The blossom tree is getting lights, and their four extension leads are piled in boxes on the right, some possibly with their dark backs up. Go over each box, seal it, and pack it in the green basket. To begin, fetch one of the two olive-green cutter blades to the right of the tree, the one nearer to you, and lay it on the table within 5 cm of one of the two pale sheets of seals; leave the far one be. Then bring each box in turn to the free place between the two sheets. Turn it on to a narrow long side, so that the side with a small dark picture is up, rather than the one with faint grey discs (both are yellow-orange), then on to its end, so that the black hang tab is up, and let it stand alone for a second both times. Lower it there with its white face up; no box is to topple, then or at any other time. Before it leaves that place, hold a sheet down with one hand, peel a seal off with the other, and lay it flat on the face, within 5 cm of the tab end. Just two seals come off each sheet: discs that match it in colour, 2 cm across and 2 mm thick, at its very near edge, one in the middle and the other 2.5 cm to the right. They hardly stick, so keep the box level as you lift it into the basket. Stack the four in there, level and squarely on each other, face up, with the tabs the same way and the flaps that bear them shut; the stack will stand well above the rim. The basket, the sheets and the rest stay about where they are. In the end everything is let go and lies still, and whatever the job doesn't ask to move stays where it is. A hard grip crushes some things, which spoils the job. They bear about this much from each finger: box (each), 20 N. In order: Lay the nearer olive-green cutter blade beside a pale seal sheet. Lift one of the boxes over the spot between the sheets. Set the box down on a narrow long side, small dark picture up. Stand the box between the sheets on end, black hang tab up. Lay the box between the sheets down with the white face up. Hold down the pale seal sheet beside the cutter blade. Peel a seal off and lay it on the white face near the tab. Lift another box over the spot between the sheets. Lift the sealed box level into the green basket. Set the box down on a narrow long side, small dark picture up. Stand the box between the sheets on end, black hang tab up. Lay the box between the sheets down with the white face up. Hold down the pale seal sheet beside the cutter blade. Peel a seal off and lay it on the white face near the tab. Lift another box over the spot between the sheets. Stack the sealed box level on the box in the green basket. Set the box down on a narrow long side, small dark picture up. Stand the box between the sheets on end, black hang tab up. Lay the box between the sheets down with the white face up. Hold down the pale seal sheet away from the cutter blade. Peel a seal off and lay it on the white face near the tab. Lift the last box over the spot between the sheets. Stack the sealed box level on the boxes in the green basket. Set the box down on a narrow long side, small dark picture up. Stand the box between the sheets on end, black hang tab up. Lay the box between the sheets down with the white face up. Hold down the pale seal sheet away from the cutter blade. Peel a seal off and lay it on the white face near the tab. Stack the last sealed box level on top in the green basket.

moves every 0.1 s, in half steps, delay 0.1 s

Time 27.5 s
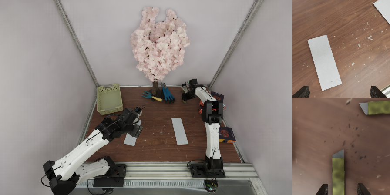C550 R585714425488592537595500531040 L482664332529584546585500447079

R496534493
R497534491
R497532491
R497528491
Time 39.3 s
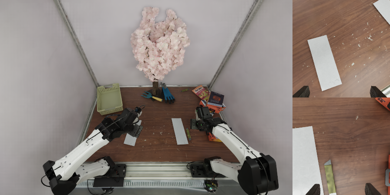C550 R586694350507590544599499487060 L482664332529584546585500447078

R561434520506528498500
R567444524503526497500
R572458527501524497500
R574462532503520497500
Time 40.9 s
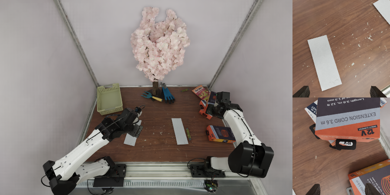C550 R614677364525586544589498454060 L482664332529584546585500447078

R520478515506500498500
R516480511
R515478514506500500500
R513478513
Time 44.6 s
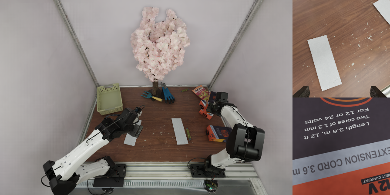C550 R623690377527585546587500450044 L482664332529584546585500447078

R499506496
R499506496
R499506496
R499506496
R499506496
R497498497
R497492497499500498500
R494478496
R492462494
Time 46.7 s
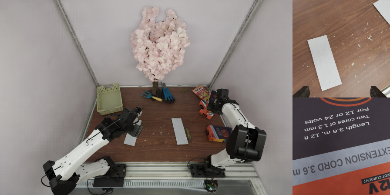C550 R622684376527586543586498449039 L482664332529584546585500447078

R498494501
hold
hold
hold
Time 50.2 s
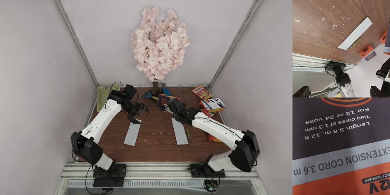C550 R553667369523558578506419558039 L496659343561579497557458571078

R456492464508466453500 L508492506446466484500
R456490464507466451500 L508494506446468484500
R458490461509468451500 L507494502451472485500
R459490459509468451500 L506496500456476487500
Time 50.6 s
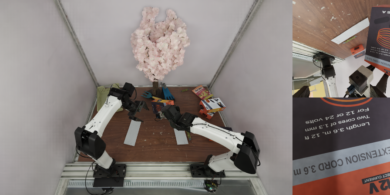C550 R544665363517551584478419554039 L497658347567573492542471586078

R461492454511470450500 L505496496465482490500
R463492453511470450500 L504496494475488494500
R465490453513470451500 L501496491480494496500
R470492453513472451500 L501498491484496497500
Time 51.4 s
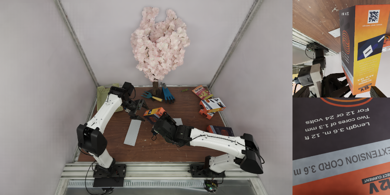C550 R530659349504538593435431531039 L498657348572569488532482593078

R492502475510490473500 L498500494
R502506487508494479500 L501500496
R503506491506496481500
R503506491506496481500
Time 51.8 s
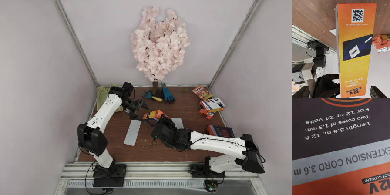C550 R527658345501534594427436524039 L498657347572568487531485594078

R497506486506496481500
R497508484506496481500
R500508487505496484500
R504510492505498484500
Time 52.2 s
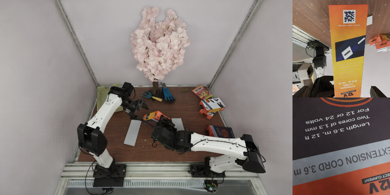C550 R526657343499532595424439520039 L498657347572568487531485594078

R504510494504500486500
R507512496504500488500
R508512497503500489500
R508512499503502491500
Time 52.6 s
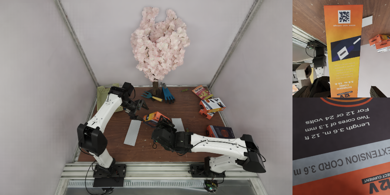C550 R525657342498531595422440518039 L498657347572568487531485594078

R508512499501502491500
R506512500501502491500
R506512500501502491500
R506512500501502491500
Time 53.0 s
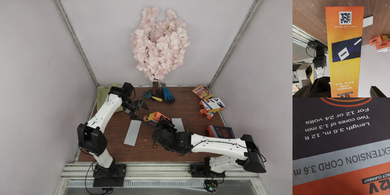C550 R525657342498530595421441517039 L498658347572568487531485594078

R504512501502502493500
R502508499
R500506500
R498504501
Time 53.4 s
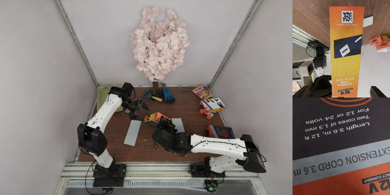C550 R526658341500530596420443517039 L498658347572568487531485594078

R498504501
R498504501
R498504501
R498504501
hold
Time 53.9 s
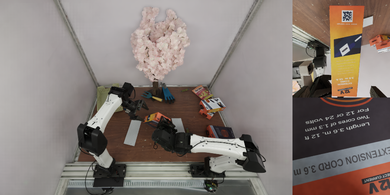C550 R526658341500529596419444517039 L498658347572568487531485594078

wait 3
L511508501
L524518503
L543532503
L552536504
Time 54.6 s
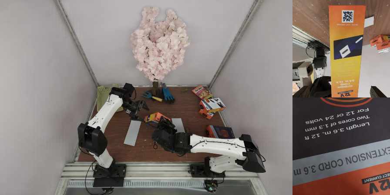C550 R526658342500529596419443517039 L500660347572568486532485594078

L543530509
L534526514503494501500
L528526516503494503500
L525528513501494504500
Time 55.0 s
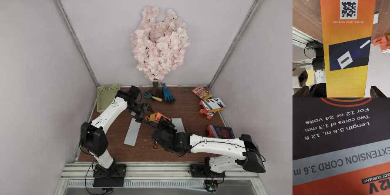C550 R526658342500529596419443517039 L507664345573567485533485593078

L524526509501496504500
L520524510501496504500
L512520511501496504500
L512520511501496504500
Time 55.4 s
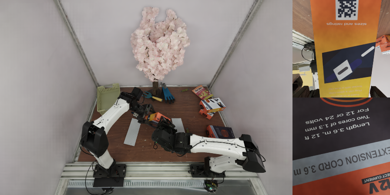C550 R526658342500529596419443517039 L510666345573567485533485593078

L511522509501496504500
L515524506
L515524506
L511518509
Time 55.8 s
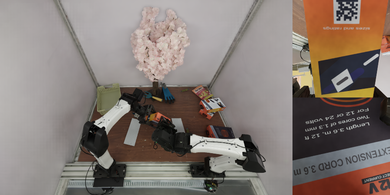C550 R526658342500529596419443517039 L512669345573567485533485593078

L508512510
L504510511
L503510509
L501510508
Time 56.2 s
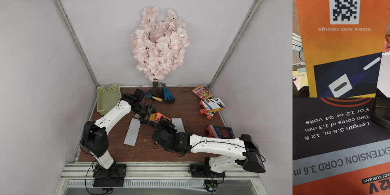C550 R526658342500529596419443517039 L513669345573567486532484593078

L501510508
L502510506
L502510506
L501508504499498503469
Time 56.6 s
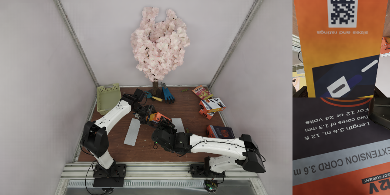C550 R526658342500529596419443517039 L513670346572568487532484594078

L501504502498500501469
L500500500500500500484
hold
hold
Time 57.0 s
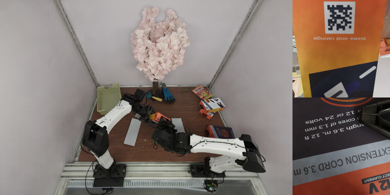C550 R526658341500529596419444517039 L513671346572568487531485594050

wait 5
R500500500498500501521
R500500500498500501521
R500500500500500500513
hold
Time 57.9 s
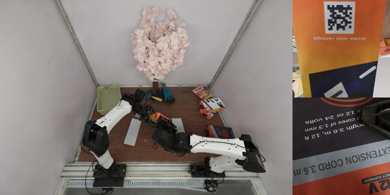C550 R526658341500529596419444517059 L513671346572568487531485594050

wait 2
R499496492
R499494485
R501490470
R501482460
R508478455
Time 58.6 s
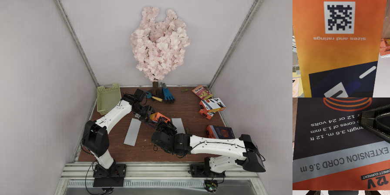C550 R525658339499530595419444517059 L513671346572568487531485594050

R517480456
R542486467
R559488476
R580490488
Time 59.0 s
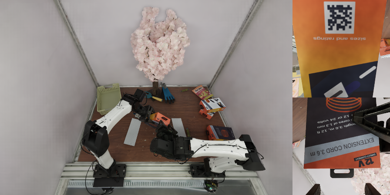C550 R526656332498531595419443516059 L513671346572568487531485594050

R597488493
R604492497 L501504497504504505500
R601494500 L503510497508508510500
R598498503501502496500 L505518496516516518500
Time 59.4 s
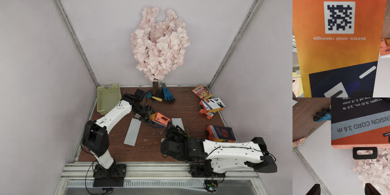C550 R539655330498530595421441517059 L513671346571569487532485594050

R597500506500504494500 L506524500525524525500
R593504513498512494500 L503528503531528530500
R587510520497518497500 L501530504534532533500
R582516530494528500500 L495534504535534535500
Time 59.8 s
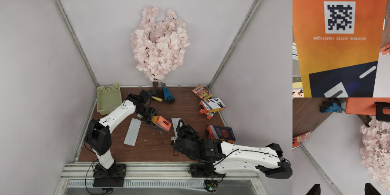C550 R554654332502529596424439520059 L515674343562577485545481587050

R581522534491534505500 L493534504537534536500
R581520534491540509500 L489534506535536537500
R582522532492542513500 L488532508535536537500
R582522525493544517500 L487530511535538537500
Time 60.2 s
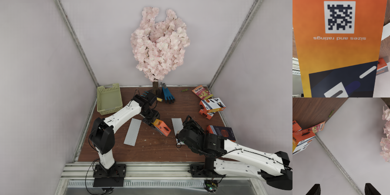C550 R567655338521531593431437537059 L516679341547587487563477574050

R582520523496544518500 L485532511535538537500
R582520517496544520500 L485530511533540535500
R585518514499544522500 L485528513533542535500
R583518508501544523500 L486528515533542535500
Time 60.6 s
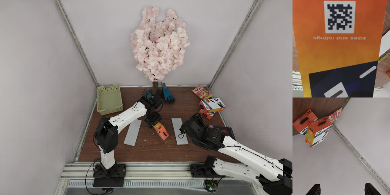C550 R581657342542534584448433554059 L516684340531595491580479557050

R581518503501544523500 L486526515533542537500
R567516499503538520500 L484524516533542537500
R556514498501530516500 L485524518532542538500
R535510497500520513500 L484524520530540534500
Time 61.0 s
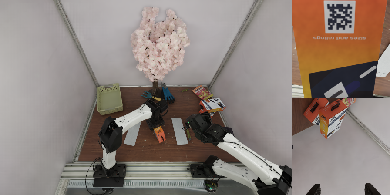C550 R594659343558538572468429563059 L516689339515599498592486536050

R520506497501512510500 L486526521528538533500
R508504497501504508500 L486530521524530528500
R503502497500502506500 L486534521520522523500
R503500497500502506500 L486530521516514516500
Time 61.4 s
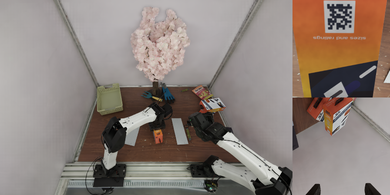C550 R598660343562539568474428564059 L516693339504600506598495518050

L485530520513508513500
R503500497 L489528518509504509500
L491528518509504509500
R501496497 L492524515509502508500
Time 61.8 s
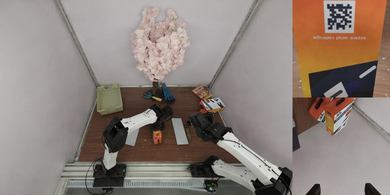C550 R598661343561540568476428565059 L515696340502600508599497514050

R501496497 L492524515509502508500
R500494500 L492524513509502508500
L492522513507502508500
L492520513507502508500
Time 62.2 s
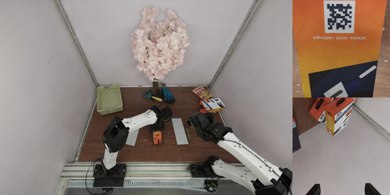C550 R598661343561541568477427565059 L515699340502600509599497514050

L492516513507502508500
L489514512507502508500
L489512512507502508500
L489510512507502508500
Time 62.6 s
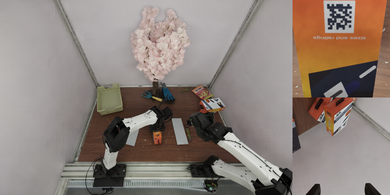C550 R598660343561541568477427565059 L515700340502600509599497514050

L489510512507502508538
L489510512507502508538
L489510510504500507521
L491508505504500505500
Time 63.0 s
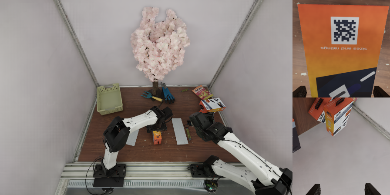C550 R598660343561541568477427565059 L515701341500599511599498513087

L495504504
hold
hold
hold
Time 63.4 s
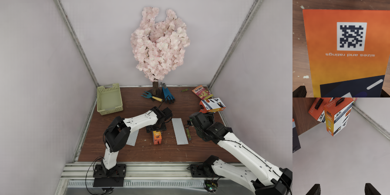C550 R598660343561541568477427565059 L514702341498599512599500513087

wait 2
L501498497506500500500
L503498495515500501500
L503498491527500504500
L507490489536500501500
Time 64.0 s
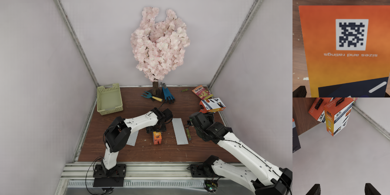C550 R598660343561541568477427565059 L513704341496599515599502512087

L509476497544498498500
L510466505549496494500
L512464511553494493500
L509468509551494494500
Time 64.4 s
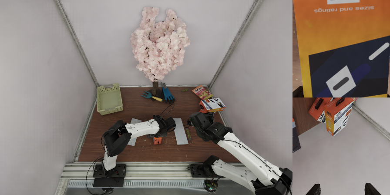C550 R598660343561541568477427565059 L514705337493595531600505508087

L509470508551494496500
L507468508553494493500
L508466510546494493500
L506464513539494491500
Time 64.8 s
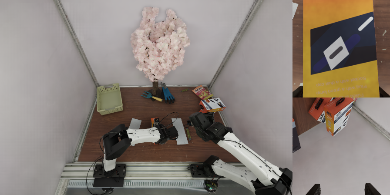C550 R598660343561541568477427565059 L514706335491586550600506507087

L506462517528492489500
L503468514520492489500
L501470510514494491500
L501472508510496492500
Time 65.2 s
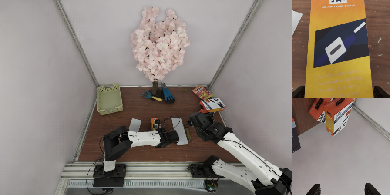C550 R598660343561541568477427565059 L515705336491580559599504509087

L499474504508498493500
L501476504506498492500
L501478502504498494460
L501486502503498495460
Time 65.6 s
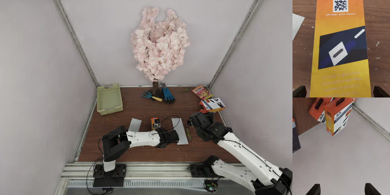C550 R598660343561541568477427565059 L515702337492578562599502510078

L500496500502498499479
hold
hold
hold
